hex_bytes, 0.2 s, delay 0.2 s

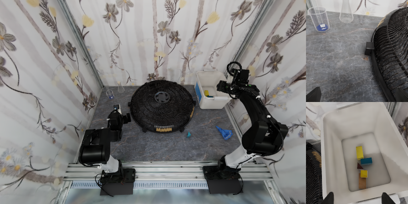R 457 602 603, 7 66 75, 96 15 -22, 58. L -245 779 514, -5 42 91, 99 -7 8, 94. Camera 870, -1 78 62, 100 2 0

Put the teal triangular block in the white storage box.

7FE8027FA7FD7F98055FD800800800800800800000
